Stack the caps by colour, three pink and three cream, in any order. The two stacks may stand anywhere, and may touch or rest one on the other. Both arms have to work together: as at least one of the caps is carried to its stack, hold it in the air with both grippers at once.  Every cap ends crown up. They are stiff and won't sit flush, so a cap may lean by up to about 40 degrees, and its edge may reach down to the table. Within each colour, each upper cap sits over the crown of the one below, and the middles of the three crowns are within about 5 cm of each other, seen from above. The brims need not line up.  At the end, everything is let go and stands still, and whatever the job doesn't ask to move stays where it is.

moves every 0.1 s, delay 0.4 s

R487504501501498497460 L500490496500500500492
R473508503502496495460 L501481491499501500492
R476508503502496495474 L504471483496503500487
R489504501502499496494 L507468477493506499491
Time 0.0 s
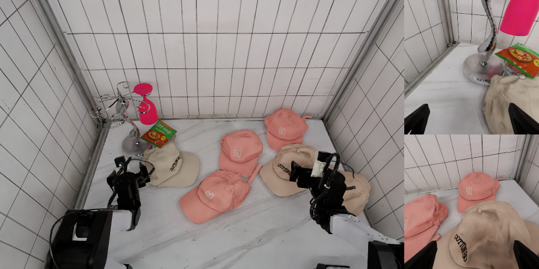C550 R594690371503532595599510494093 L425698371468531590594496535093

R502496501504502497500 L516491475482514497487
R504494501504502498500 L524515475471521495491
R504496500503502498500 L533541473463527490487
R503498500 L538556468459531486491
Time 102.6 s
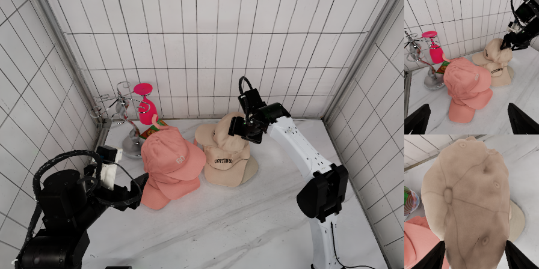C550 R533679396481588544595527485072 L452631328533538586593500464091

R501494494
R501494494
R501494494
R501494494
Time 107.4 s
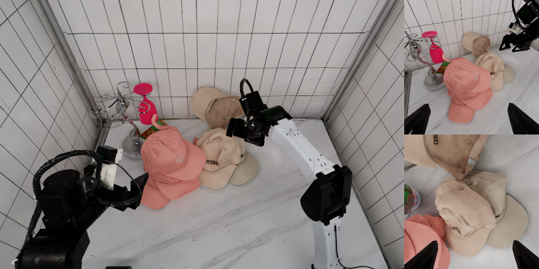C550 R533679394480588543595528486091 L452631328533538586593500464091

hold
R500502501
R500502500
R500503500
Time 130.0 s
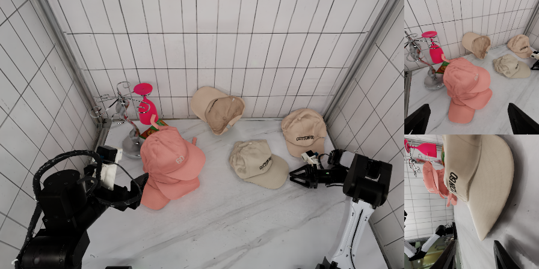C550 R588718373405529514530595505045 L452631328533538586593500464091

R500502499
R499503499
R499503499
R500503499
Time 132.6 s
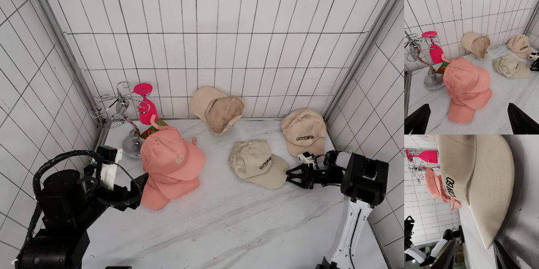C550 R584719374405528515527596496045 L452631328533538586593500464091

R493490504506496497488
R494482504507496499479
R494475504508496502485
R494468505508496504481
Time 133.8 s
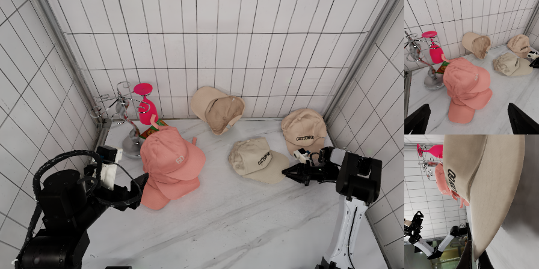C550 R579711374403518513518598498005 L452631328533538586593500464091

R466440491507497497496
R475449499511498496496
R487462507512500497496
R495474510511501498496
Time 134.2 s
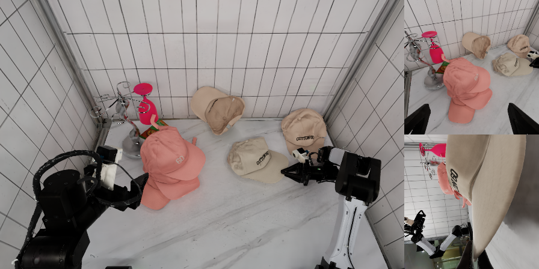C550 R575708371402518510517598495005 L452631328533538586593500464091

R497478509511501498496
R498476509512501498496
R498475509512500498496
R498475507512500499496
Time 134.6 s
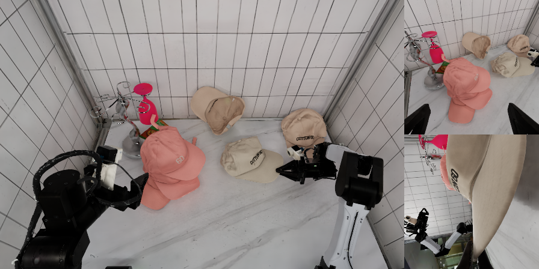C550 R569701369402520508519598494005 L452631328533538586593500464091

R498478506510500499496
R498484504508500499496
R498491503505499499496
R498497501
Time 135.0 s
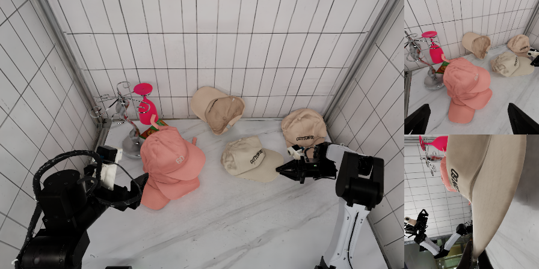C550 R570699370402520509520598498005 L452631328533538586593500464091

R499501500
R500503499
R500503499
R500503499
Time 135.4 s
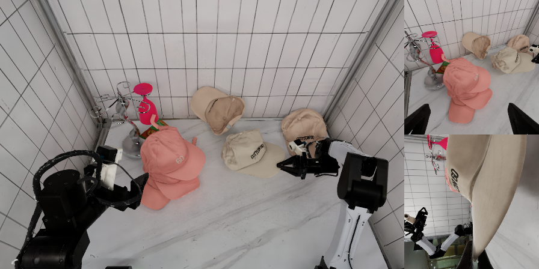C550 R569695372403520511521598505005 L452631328533538586593500464091

R500503499
R500503499
R500503499
R500503499
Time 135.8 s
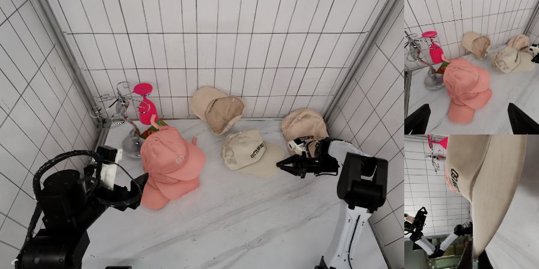C550 R569695372403520511521598506005 L452631328533538586593500464091

R500503499
R499503498499502500496
R497502497499504500496
R495501495499506499496
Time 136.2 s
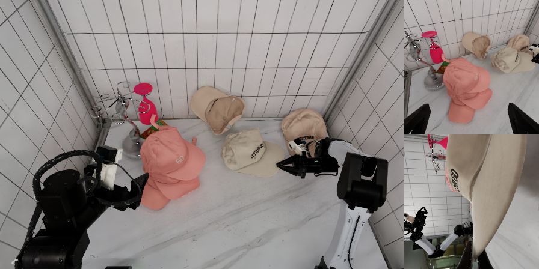C550 R569694372403520511521598505005 L452631328533538586593500464091

R494493497503508497496
R492488500506510496496
R492488503506511495496
R490490506505514494496
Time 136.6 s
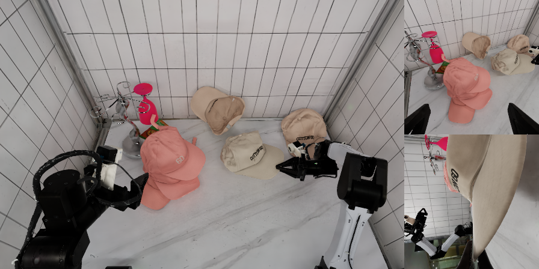C550 R568698369403521512521598499005 L452631328533538586593500464091

R489492508505516493496
R486493509506520493496
R485490513508523494496
R484488517511526498496
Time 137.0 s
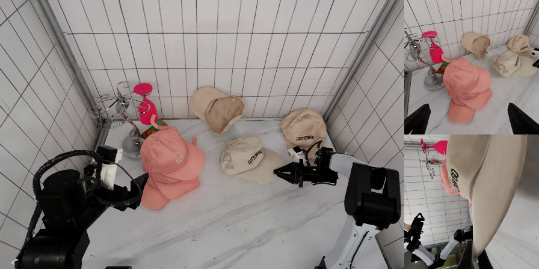C550 R564696364405525520525597497005 L452631328533538586593500464091

R482484517514529501496
R475481519517534502496
R468477519519540502496
R462475522520544502496
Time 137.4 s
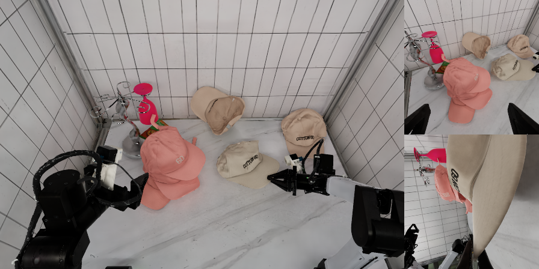C550 R557699359410531531529595489005 L452631328533538586593500464091

R466475527518548503496
R475477537517552504496
R480480540516554504496
R481483541516554505496
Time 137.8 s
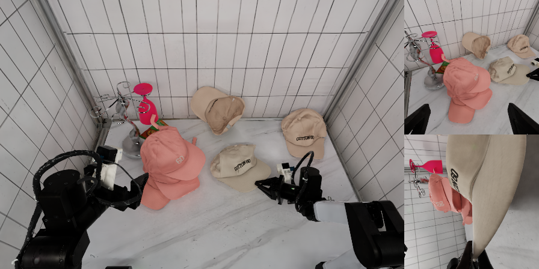C550 R541703354419533549532594489005 L452631328533538586593500464091

R482485541515554505496
R490486538514550506496
R498486533512546507496
R512489526511536507496
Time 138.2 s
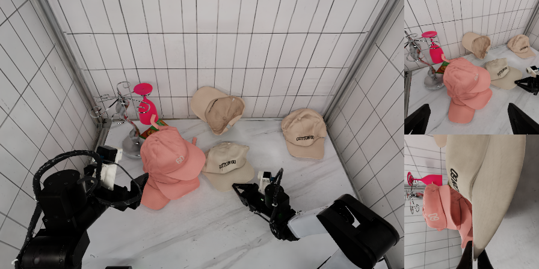C550 R523706357440532573534593487005 L452631328533538586593500464091

R519493518509526508496
R523498512508519507496
R519498509507514508496
R515499507507511508496
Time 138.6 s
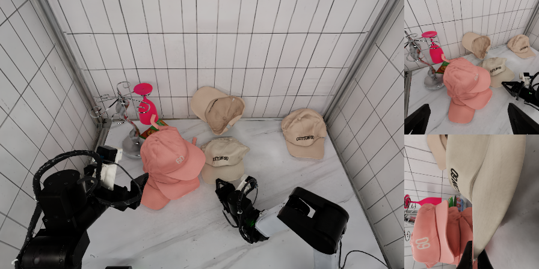C550 R512708364467527590531593483005 L452631328533538586593500464091

R513500506505510507496
R513500505505509506496
R513500504504509505496
R513500504503508505496
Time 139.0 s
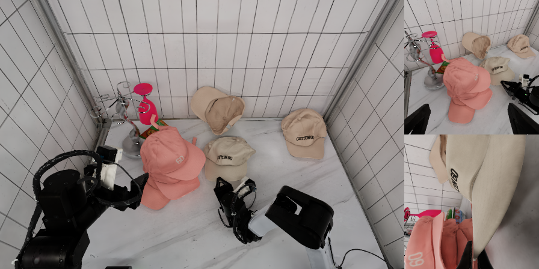C550 R514711366475524594529594484005 L452631328533538586593500464091

R513499504503508504496
R513502503500509506540
R513505502497509508540
R513507501494510509528
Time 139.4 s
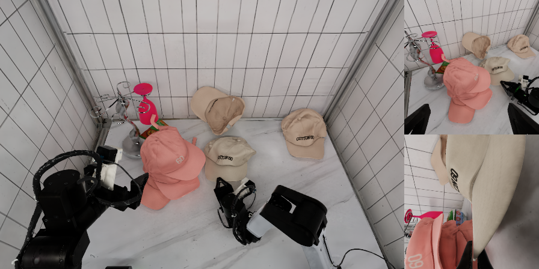C550 R514712367475522594527595485005 L452631328533538586593500464091

R511504502494510511500
R510501502494510512500
R508496503495510514500
R507493503496509514500
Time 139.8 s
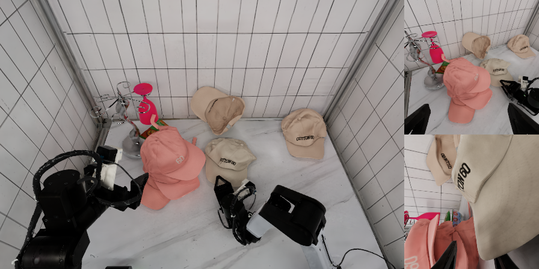C550 R515716366477527593526594479044 L452631328533538586593500464091

R506493503495509514500
R506492503497508511500
R507492504499507509500
R507492504501506506500
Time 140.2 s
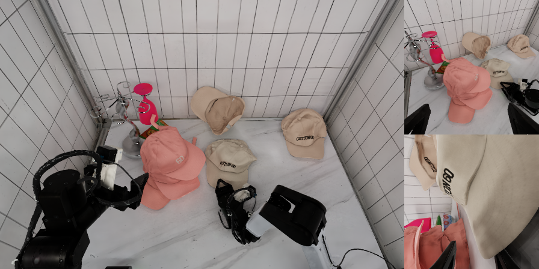C550 R516720365479535591520593469044 L452631328533538586593500464091

R507492504502505505500
R507492504502505504500
R507491504502505504500
R506492503503504504500
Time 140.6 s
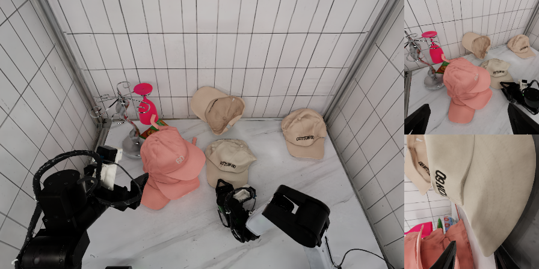C550 R516721365479538590514592464044 L452631328533538586593500464091

R505492503503504503500
R505492503503503502500
R505492503503503502500
R503492503503502502500
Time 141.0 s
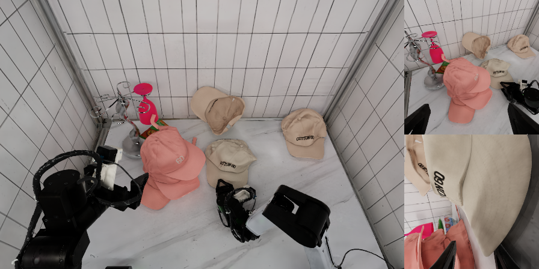C550 R516721365480539590512592463044 L452631328533538586593500464091

R501493502502502502500
R500496501
R499497500
R499498500
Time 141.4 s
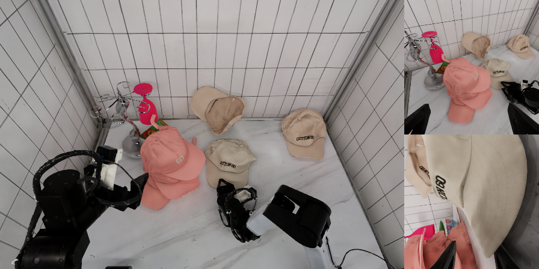C550 R517720365481537591510593464044 L452631328533538586593500464091

hold
hold
hold
hold
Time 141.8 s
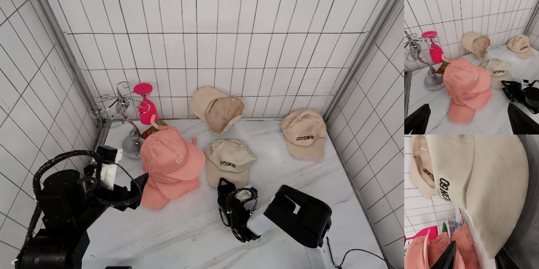C550 R518719366482536591509593465044 L452631328533538586593500464091

R500500493
R501499487
R504499479
R503499474
R502499474
R503499477
R501486485500499497500
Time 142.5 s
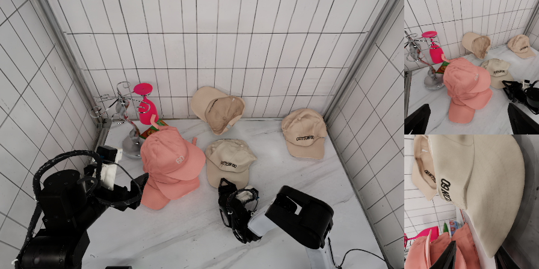C550 R519718363483536592508593465044 L452631328533538586593500464091

R498472491500498494500
R493459515500494486500
R489457535500491478500
R489464556500487471494
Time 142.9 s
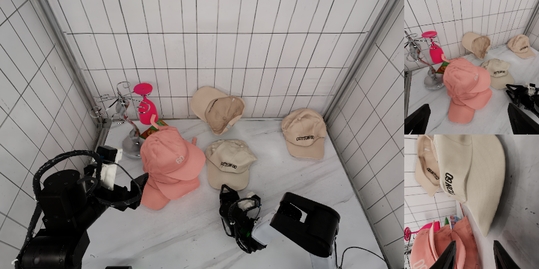C550 R519716356481535592508594466044 L452631328533538586593500464091

R496474565499484465494
R501485567500480461493
R502491569500478460500
R507503571502477459500
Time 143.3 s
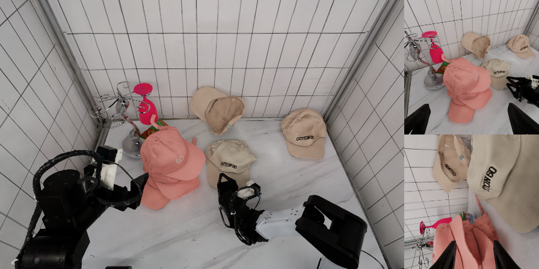C550 R516695366481530594514595473042 L452631328533538586593500464091

R511511571502476459500
R519517570504476459500
R523517569507477461500
R529522566509477462500
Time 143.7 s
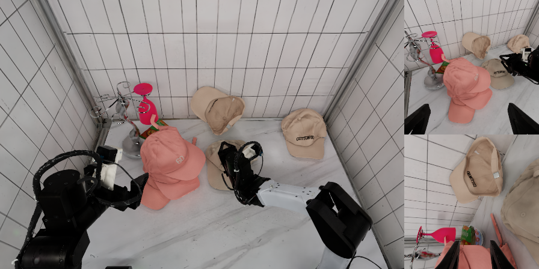C550 R521681392481528594544588483036 L452631328533538586593500464091

R533526563511478462500
R536533560512479464500
R537536558514480465500
R527539552513482471500
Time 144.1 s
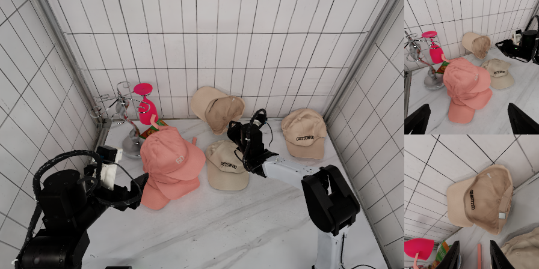C550 R533681417478528594573568497036 L452631328533538586593500464091

R517541547512484475500
R501536538509486483500
R488532531506488489500
R484522517504490493500
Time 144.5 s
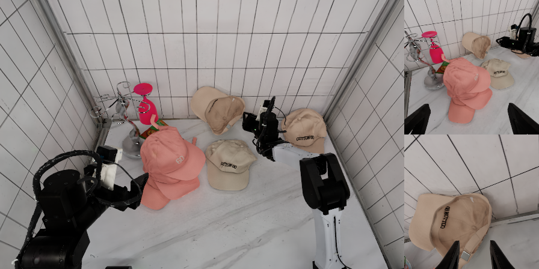C550 R551690437476525594591540512036 L452631328533538586593500464091

R487516508502493496500
R490515501500494498500
R491514501499495499500
R491514501499495499500
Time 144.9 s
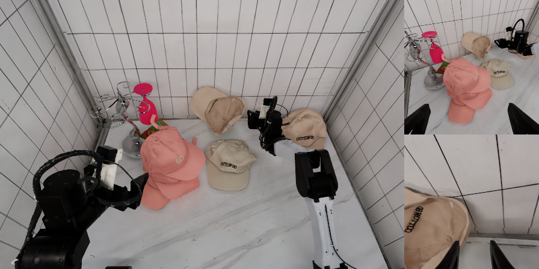C550 R554697449473521594594526521036 L452631328533538586593500464091

R492514501499496499500
R493514501499496499500
R495513500
R496508500
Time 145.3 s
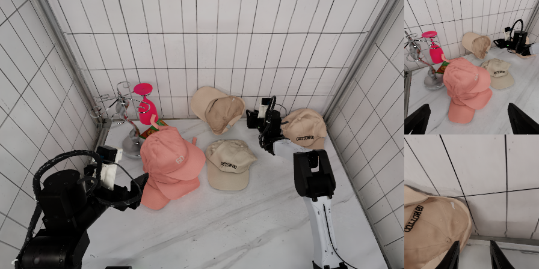C550 R553697449471521594594525523036 L452631328533538586593500464091

R498500500
R499495500
R499495501
R499496500
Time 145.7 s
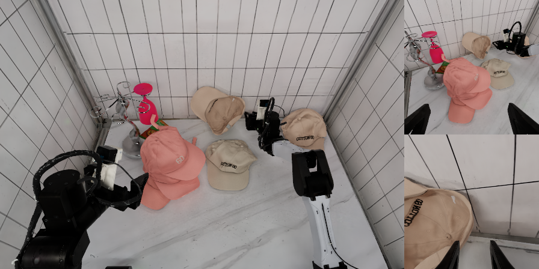C550 R552702449468523592593524526036 L452631328533538586593500464091

R499497500
R500498500
hold
hold
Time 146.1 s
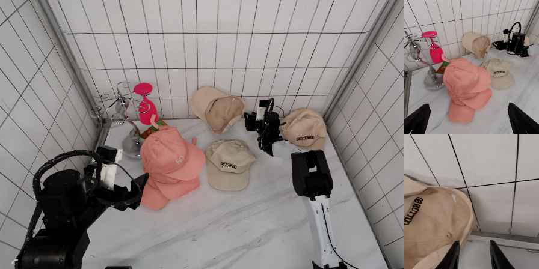C550 R552702449468522592593524527036 L452631328533538586593500464091

hold
R495500512
R489502524501501499500
R486507531
R488523528495501498500
R494533520491501497500
R499535515490502497500
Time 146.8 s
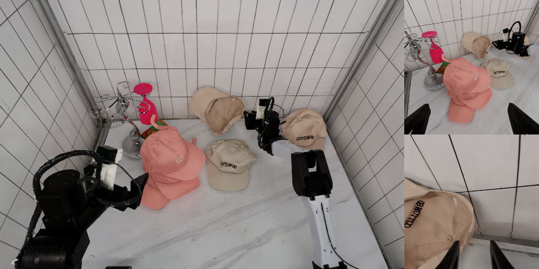C550 R550697453467517593593524528036 L452631328533538586593500464091

R503531509491502498500
R503526505492502498500
R504523501493502498484
R504521500494502498484
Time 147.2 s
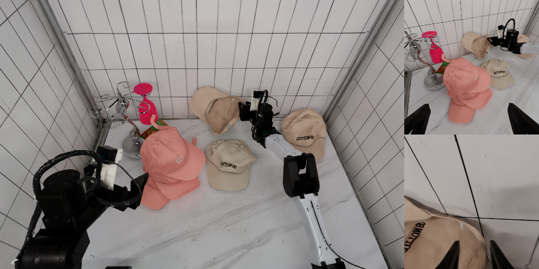C550 R545697462466515593593523530036 L452631328533538586593500464091

R504519500495502499491
R503517500495501499500
R503517500495501499500
R503515500496501499500
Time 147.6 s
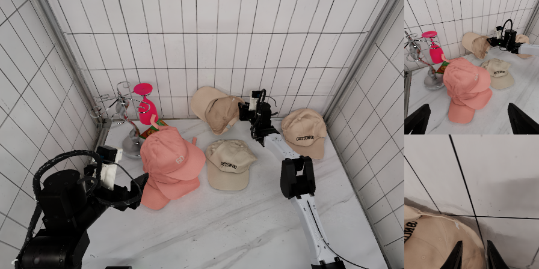C550 R545699463467517593593523529021 L452631328533538586593500464091

R503511499497501499488
R502507500498501500488
R501504500499500500493
R501504500499500500494
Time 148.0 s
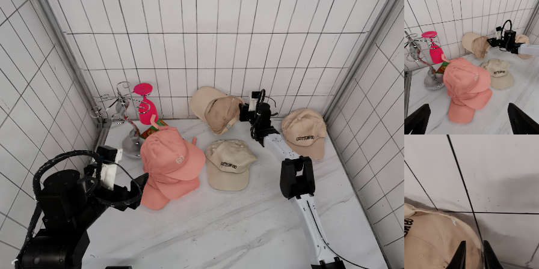C550 R545702463468520592593523527020 L452631328533538586593500464091

R501504500499500500494
R501504500499500500486
R501503500
R501504500
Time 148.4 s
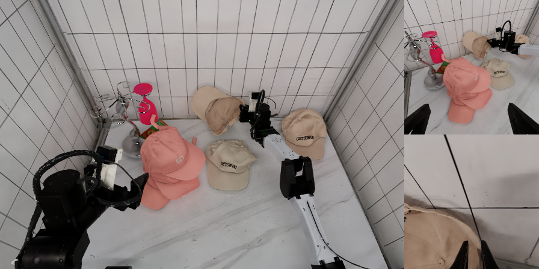C550 R546703463468521593594523527014 L452631328533538586593500464091

R501503499
R501503499
R501500496
R501496493
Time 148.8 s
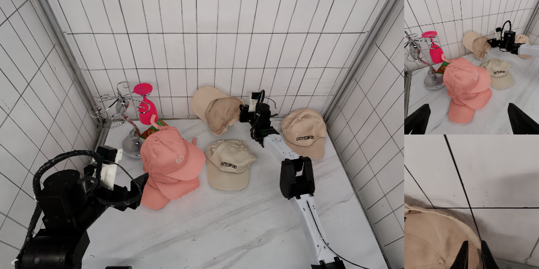C550 R546703463468521592594523527014 L452631328533538586593500464091

R502482488
R502468483
R504451477
R506434474502499498490
R508419471505499499490
R505419481509499501490
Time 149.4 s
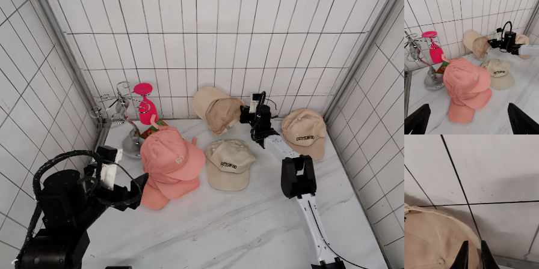C550 R547703460469523592593525525014 L452631328533538586593500464091

R502423491512499502490
R503420488513499502490
R503435489510500502490
R503438491510500502490
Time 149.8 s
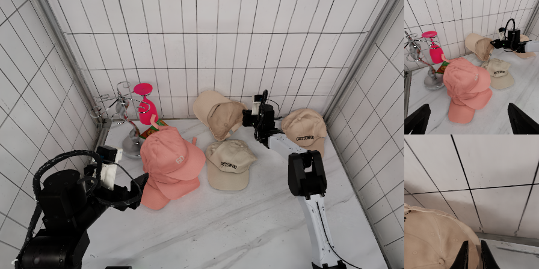C550 R549699451469533589594524524014 L452631328533538586593500464091

R501437497512500503490
R501443498512499503490
R501445498511499503490
R501445498511499503490
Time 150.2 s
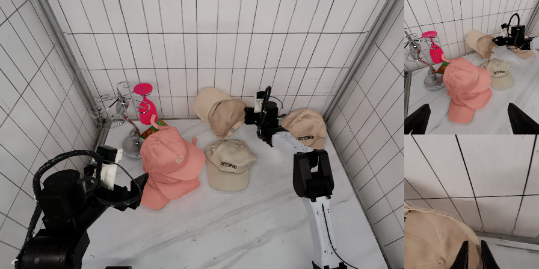C550 R549693449469532590594523524014 L452631328533538586593500464091

R501447498511500503490
R500454498510499502490
R499469499507499502490
R499488500503499501490
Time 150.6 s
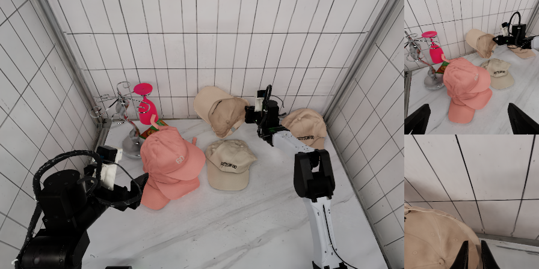C550 R549690449469530590594523524014 L452631328533538586593500464091

R500505501
R500511501
R500511501
R500511501
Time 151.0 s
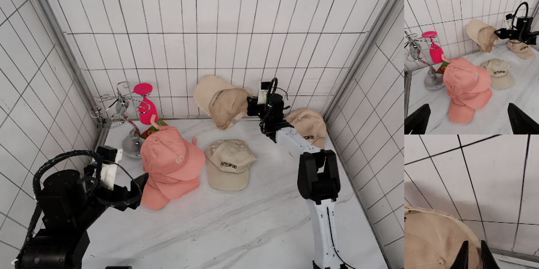C550 R549676449468520593593523527014 L452631328533538586593500464091

R500510501
R500510501
R500510501
R500510501
R500509501
R500508501
R500507501
R500505501
hold
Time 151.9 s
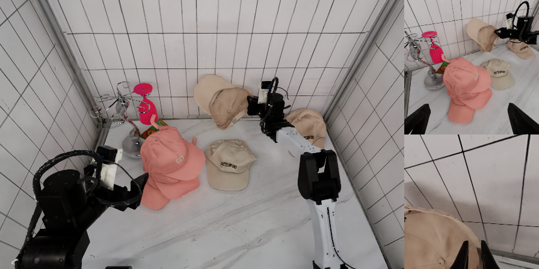C550 R549677449468521592593523528014 L452631328533538586593500464091

R500498500
R500496500
R500496500
R500496500
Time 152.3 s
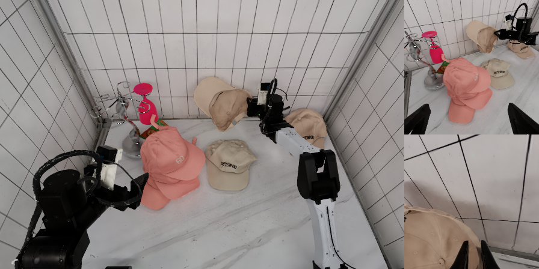C550 R549679449468523592594523527014 L452631328533538586593500464091

R500496500
R500496500
R500496500
R500497500
R500496500
R508494496500500499490 L506504504500501501490
R515492493498499498490 L512508509499501501490
R527489486496497497490 L527514518503505506484
R536484480494496496490 L535518526507505510488
R544474471493494494490 L546519537518512521483
R547465466494492493490 L549514546528517530489
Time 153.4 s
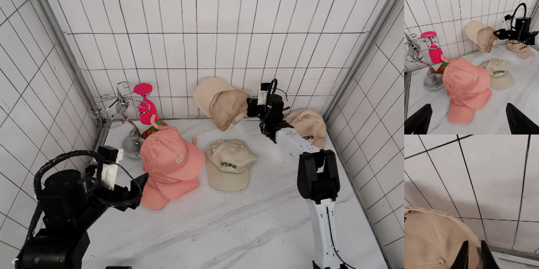C550 R550680449468523592593523527014 L455632328536538585592501460082

R547467458492490492490 L554512551538521536484
R545475452490489492490 L560509552545525539488
R541489445487487491490 L568511545549527538488
R536499440484486491490 L570510540553527537494
